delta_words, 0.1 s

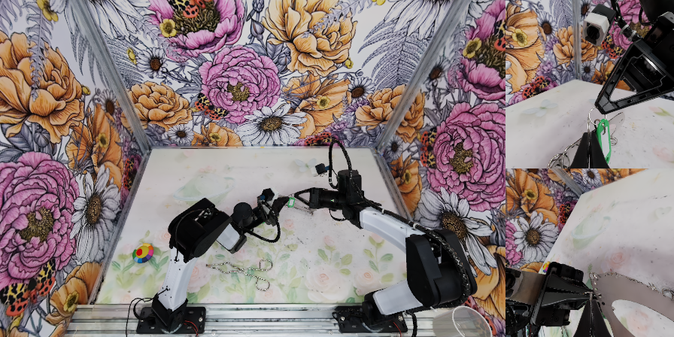R 159 721 489, -83 38 40, 55 69 48, 1. L 117 747 488, 85 -8 51, 52 -1 -86, 2. Camera 886, 0 76 65, 100 0 0

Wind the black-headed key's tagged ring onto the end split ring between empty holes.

R right 6 down 8 tipnear 6 cw 7 tipright 2 close 1 L down 2 near 2 cw 1 close 2
